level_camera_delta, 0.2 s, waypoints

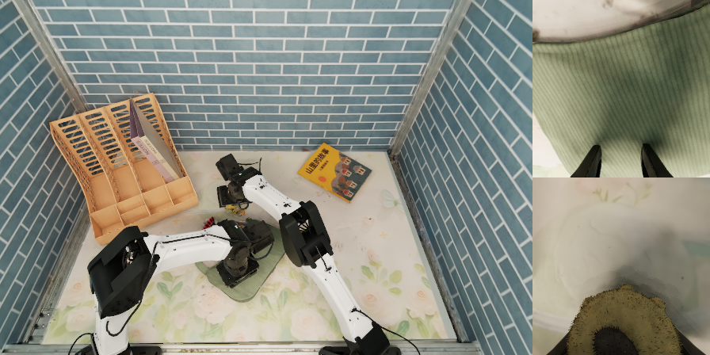R -118 864 615, -26 89 37, 95 16 27, 63. L -75 857 332, 0 100 2, 84 0 54, 37. Camera 891, 0 77 64, 100 0 0

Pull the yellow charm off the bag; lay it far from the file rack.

R509460507506501502495 L489524485493500507499
